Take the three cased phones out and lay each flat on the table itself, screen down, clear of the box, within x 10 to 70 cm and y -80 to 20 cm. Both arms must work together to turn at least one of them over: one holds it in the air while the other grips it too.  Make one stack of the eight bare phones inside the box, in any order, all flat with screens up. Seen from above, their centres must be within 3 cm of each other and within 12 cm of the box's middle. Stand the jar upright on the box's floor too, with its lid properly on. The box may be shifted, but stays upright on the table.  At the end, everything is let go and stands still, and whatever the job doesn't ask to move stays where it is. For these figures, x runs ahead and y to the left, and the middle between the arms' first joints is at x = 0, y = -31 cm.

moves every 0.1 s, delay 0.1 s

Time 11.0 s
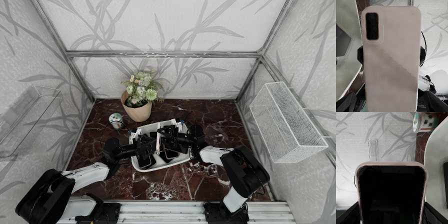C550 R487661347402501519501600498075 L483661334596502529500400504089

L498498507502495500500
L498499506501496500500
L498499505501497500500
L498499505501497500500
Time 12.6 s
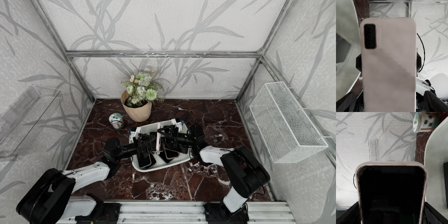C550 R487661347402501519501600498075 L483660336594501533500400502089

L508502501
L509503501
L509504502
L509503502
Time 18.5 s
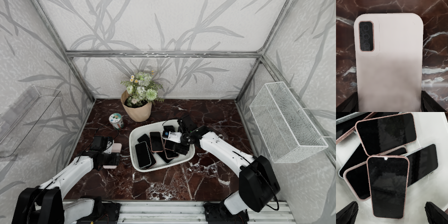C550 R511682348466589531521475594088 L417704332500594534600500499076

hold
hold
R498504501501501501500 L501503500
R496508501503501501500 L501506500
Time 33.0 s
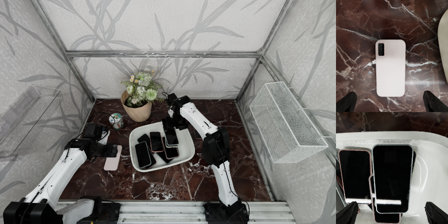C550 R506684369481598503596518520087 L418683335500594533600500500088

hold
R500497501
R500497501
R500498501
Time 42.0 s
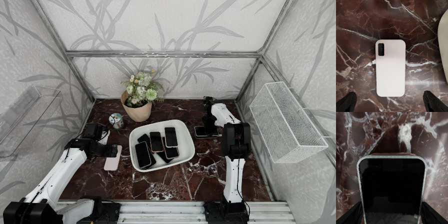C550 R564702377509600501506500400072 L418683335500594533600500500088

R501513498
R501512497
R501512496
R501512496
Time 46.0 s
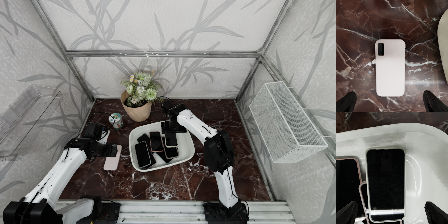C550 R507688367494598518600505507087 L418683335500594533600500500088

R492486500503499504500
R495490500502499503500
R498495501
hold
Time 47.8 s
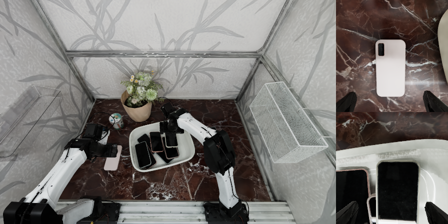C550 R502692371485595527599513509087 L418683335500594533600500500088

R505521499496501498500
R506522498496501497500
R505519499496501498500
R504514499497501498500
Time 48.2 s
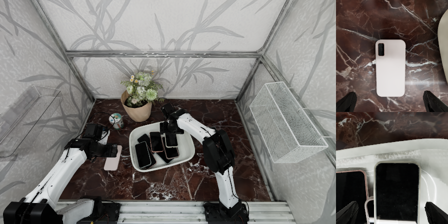C550 R503695371486596525599512508087 L418683335500594533600500500088

R502506499
hold
R500498500
hold
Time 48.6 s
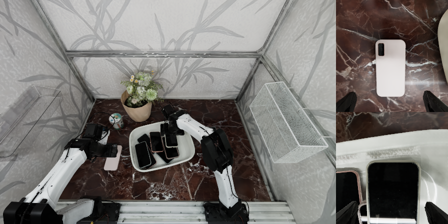C550 R504698371487596523599511508087 L418683335500594533600500500088

R500498500
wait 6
R501499500
R503500500
R503500500
R503500500
R502499501
R501498501
R501498501
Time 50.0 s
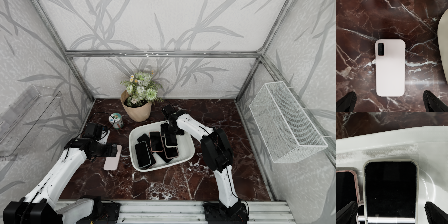C550 R504699371488597522599511507087 L418683335500594533600500500088

R500497501
R500497501
R499497501
R499497501
R499497501
R500497500
R500497500
R500497500
R499500500
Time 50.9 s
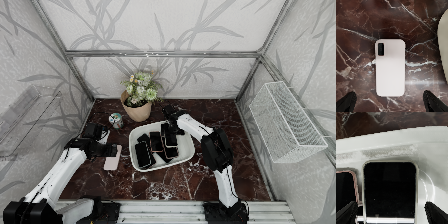C550 R504699371488597523599511507087 L418683335500594533600500500088

R499503500
R498507500
R498509500
R498510501
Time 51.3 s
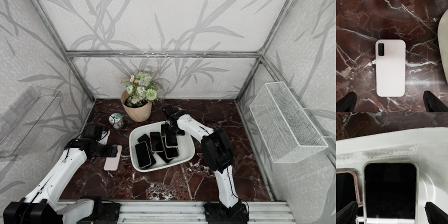C550 R504699371487596524599511507087 L418683335500594533600500500088

R498512501
R498511500
R498510499
R499510499
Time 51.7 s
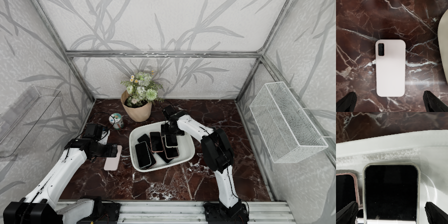C550 R504700372487596525599512508087 L418683335500594533600500500088

R499510498
R499510498
R499510498
R500509498
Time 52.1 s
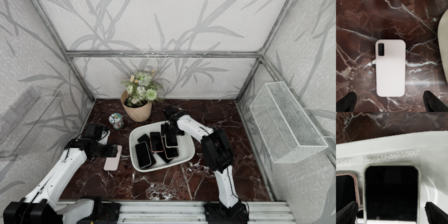C550 R504700372486596525599512508087 L418683335500594533600500500088

R500509499
R501509499498500499469
R501509499499500499469
R501506499499500499482
R500506499499500499482
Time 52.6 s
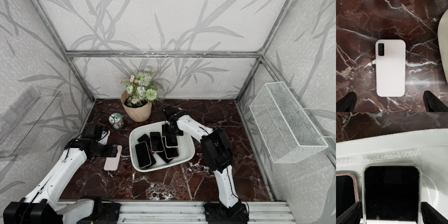C550 R504700372486596524599512508075 L418683335500594533600500500088

R501506499499500499482
R501500499 L501498500502499498500
R501494500 L503495500504497495500
R501482498501503506490 L510490500509494488500
R500469496504507513490 L517486501512491482500
R496456488508512527490 L529482501516488471500
R491443481510517539490 L539479504518487463500
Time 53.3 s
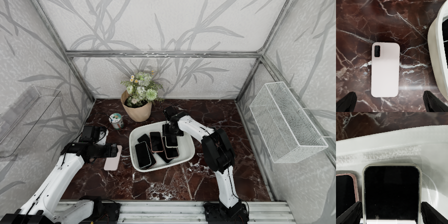C550 R505700370482595526598518503075 L421679334510589544599487505088

R482431478512517550490 L549477505518488455500
R471419486516517558490 L554474507517490450500
R463411491518513564490 L559472508514495447500
R461406492518510567490 L562469509512500445500
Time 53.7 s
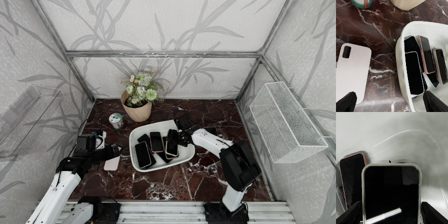C550 R506695357457584533586549487075 L432675333534574559586451512088

R460402490517503568490 L565466509509506444500
R460397487516498569490 L566462509508511444500
R460395488516492563490 L567458508505517446500
R461394488517489558490 L567454507504521448500
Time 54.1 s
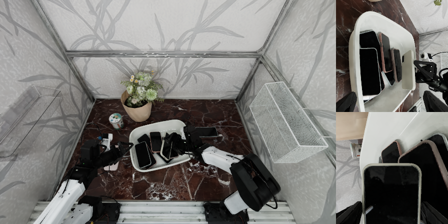C550 R497686349422547542542588480075 L453672334570541559545411508088

R466402493519488547490 L560454505503523455500
R473419494517489537490 L553455502504524462500
R482436493515491525490 L538455499507520471500
R489446494514494518490 L526459497509516478500
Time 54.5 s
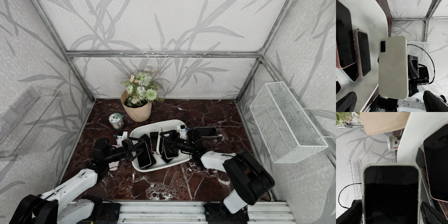C550 R490673349410517539512598486075 L469669337590516542512401512088

R493451495513496513490 L514465496510510486500
R495457495512497510490 L508473496509507491500
R495462496511497509490 L504480497507505495500
R496463496511497508490 L503486498506503497500
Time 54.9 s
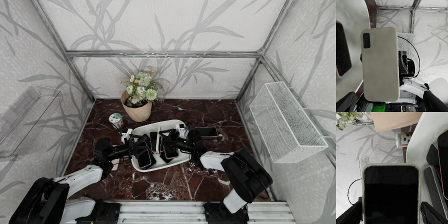C550 R489670349408512538508599488075 L472663337593505536502400507088

R496465497511498508490 L503490499504503498500
R498469498510499506490 L502491499504502498500
R499474499508499505490 L502493500504502498500
R500482501506500503490 L501495500
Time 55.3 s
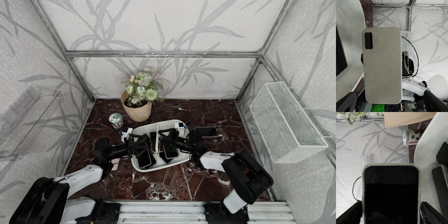C550 R488663347407504537503600496075 L473661336594501534500400504088

R499491502503500502490 L501497500
R500498503
R500502502
R500504502
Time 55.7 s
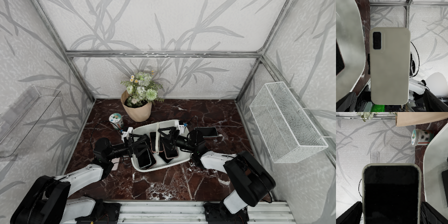C550 R488660347407500536500600500075 L473660336594500534499400503088

R500504502
R500504502
R500504502
R501504502
R500504501
R500504501
R500504501
R501504501 L504501500
R501504501 L508501501
R500504501 L516501502501498500500
R500503501 L522501505502496500500
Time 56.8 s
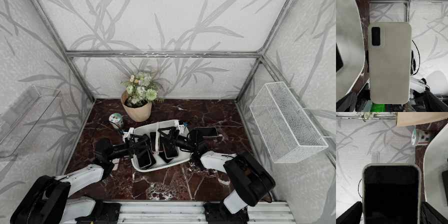C550 R488660347407500536500600499075 L475660335595500531499400503088

R500502500 L520502508502495500500
L514500510503494500500
L505499511503494499500
L500498510503495499500
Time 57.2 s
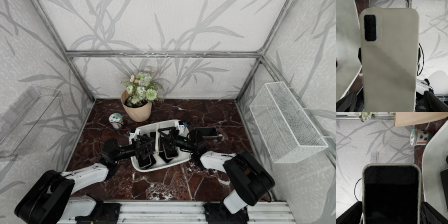C550 R487661348407501536501600499075 L482661334595500532499400502088

L499499508503496500500
L499499506502496500500
L499499506502497500500
L499500505502497500500
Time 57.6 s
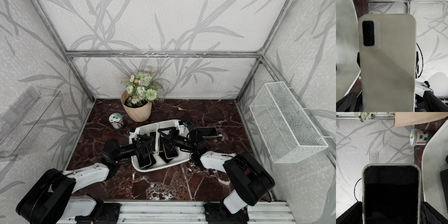C550 R487661348407501536501600498075 L482660335594499533499400502088

L499500504
L499500503
hold
hold
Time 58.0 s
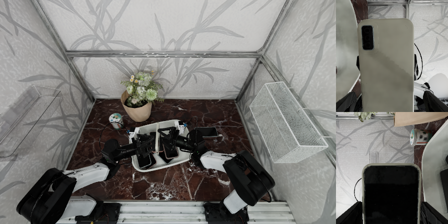C550 R487661348407501536501600498075 L482660336594499535499400500088

hold
hold
L500502500
L499503499
L499503499
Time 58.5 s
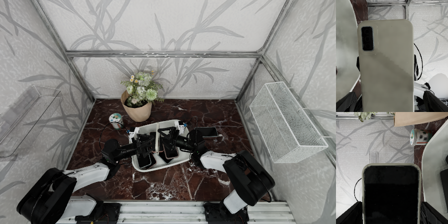C550 R487661348407501536501600498075 L482660337593499536499400500088

L499502499
L499502498
L499503498
L500503498
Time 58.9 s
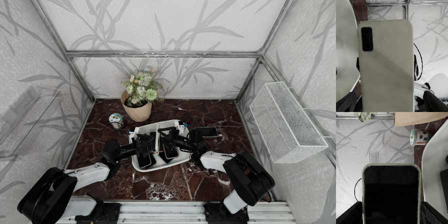C550 R487661348407501536501600498075 L482660337593498536499400499088

L500503498
L500503498
L499503499
L499503498
L500503499
L500503499
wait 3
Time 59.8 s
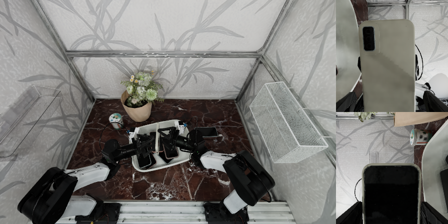C550 R487661347407501536501600499075 L482661337593499536499400500088

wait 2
L501500500
L502501500
L504500501
L506500502
L508498501
L509496503
L510494505
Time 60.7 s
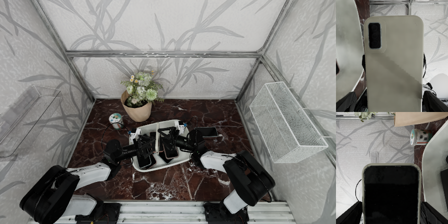C550 R487661347407502536501600498075 L484662336594500535500400501088

L511494506
L508494506
L505494505
L503494505
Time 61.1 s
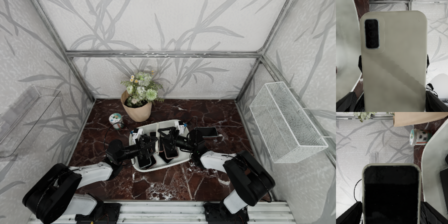C550 R488661348407502536501600498075 L486663336594500534500400501088

L502494505
L502494505501499500469
L502494505501499500469
L502499504499499500481
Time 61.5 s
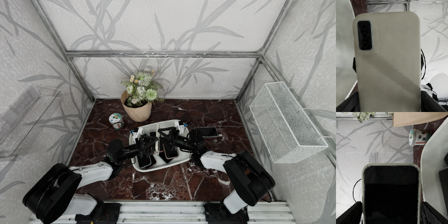C550 R488661348407502536501600498075 L486661336594499535499400500076

L501499503499499500481
L501499503500499500481
L501499502
L500499502
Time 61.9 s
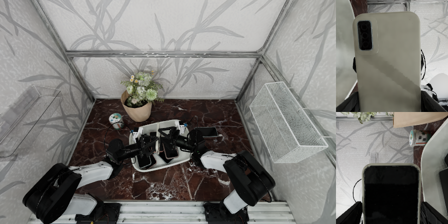C550 R488661348407502537501600498075 L486661337594499535499400500076

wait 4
R499500498
R499500498
R499500498
hold
R499500498
R499500498
R499500498
R499500499500499500514
R499501498500499499514
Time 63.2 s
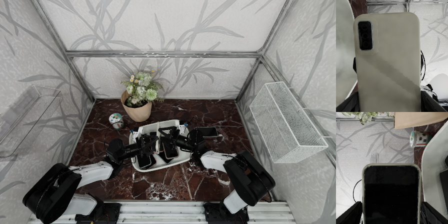C550 R488661348407501538501600498076 L486661337594499535499400499076

R499501499500499499512
R501503501
R501503501 L501499498
R501503501 L500499498
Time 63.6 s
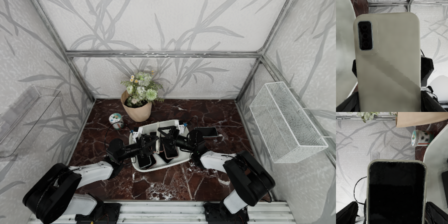C550 R488660348407500537500600500088 L486661338593500536499400501076

R506503500 L500499498
R511503499 L500499499
R525504497498501498500 L500499499
R537506495498502496500
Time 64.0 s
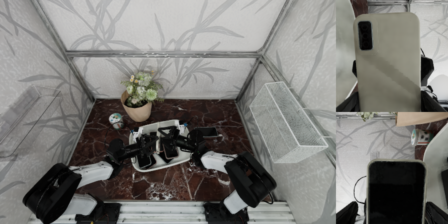C550 R489660346406501535501600499088 L487661337594499535499400500076

R537517502497507482500 L495500499
R530530510495511468500 L489499498
R518552515490510454500 L476496496504496503490
R514570519486509444500 L465496492506493506490
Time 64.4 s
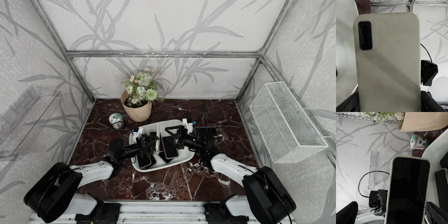C550 R498654347409511540516598507088 L484664338592502538501400504076

R514583517484505438500 L450499488511486517490
R517592512483501434500 L441504488515481526490
R521594507482495432500 L432518490514477537490
R526591501483491432500 L427535493509475545490
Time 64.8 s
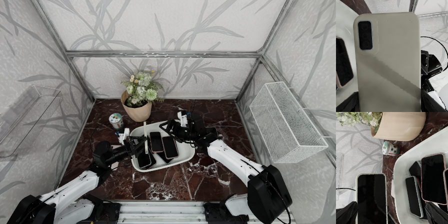C550 R495663355426554540560580504088 L466658336582509556517402490076

R529584496483485435500 L424551495501477552490
R532577492483481437500 L423555494495481556490
R534568489483481444500 L422549493491488558490
R535561485483481449500 L422541490489494558490
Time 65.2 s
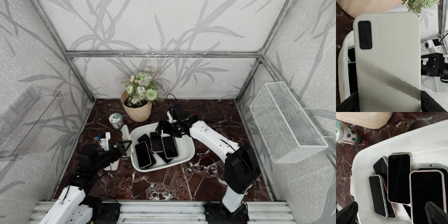C550 R493677360455586525589543514088 L441671337551544574563423502076

R536550481484486459500 L423539488484502556490
R535540482486489467500 L424539487480508554490
R533532482488494475500 L425541488475514549490
R529527485489498481500 L427541488472519544490
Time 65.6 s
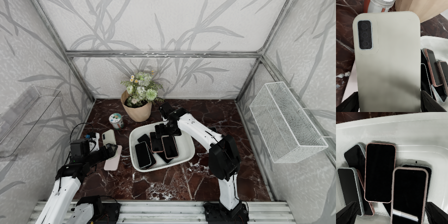C550 R496683359475596515595521525088 L416683335517577561593466517076

R525525487490500484500 L435539489474521534490
R522525489491501486500 L442536492478522527490
R521525490492501487500 L459532494486519517490
R520525491492502487500 L473529497493515511490
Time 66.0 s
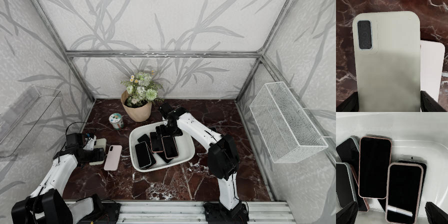C550 R497684358478597513595518526088 L396698332501594534600496508076

R518522491492502489500 L486519502500511507490
R515515492494501491500 L494515504503507504490
R510505494496501495500 L499510501502505502490
R506499497 L501505500501503500490
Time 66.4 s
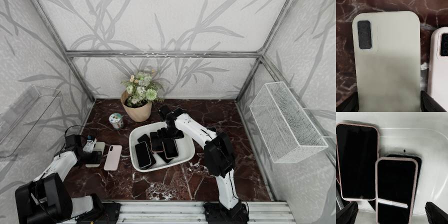C550 R501690356488599507596510524088 L393703333499594533600502500076

R502497499 L501502500
R500498501 L502501499
R499498501 L502501498
L502501498
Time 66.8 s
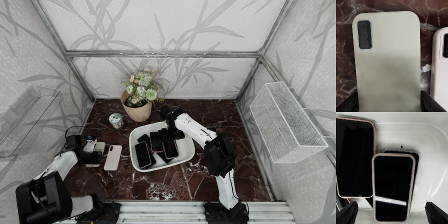C550 R502689355489599506597509524088 L392704334498594534600502499076

L502501498
L503501498
L503501498
L503500499
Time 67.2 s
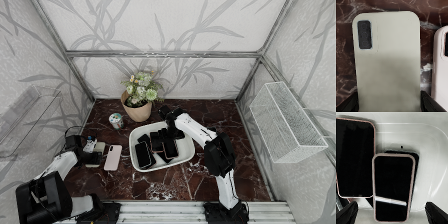C550 R502689355489599506597509524088 L392704333498594533600502498076

L502499500
L502498501
hold
hold
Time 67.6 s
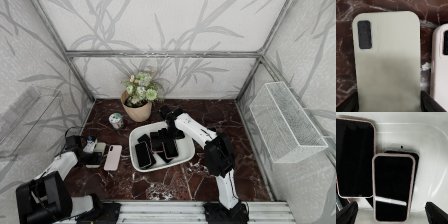C550 R502689355489599506597509524088 L393704333499594533600501498076

hold
hold
hold
hold
